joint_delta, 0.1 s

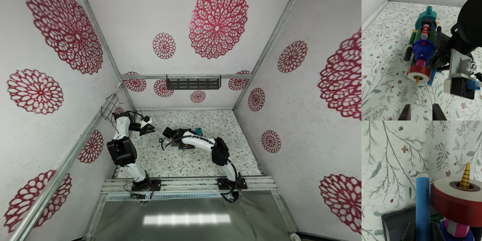R joints 59 127 112 -55 16 -38, 302 115 109, 45 16 -88, 89 4 46, 14. L joints 19 103 93 -94 60 106, 321 261 241, 16 -86 -49, -98 -17 -1, 23. Camera -137 65 878, 65 -1 -76, -2 -100 0

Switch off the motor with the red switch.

R500498491511505503486 L500500500500500500499
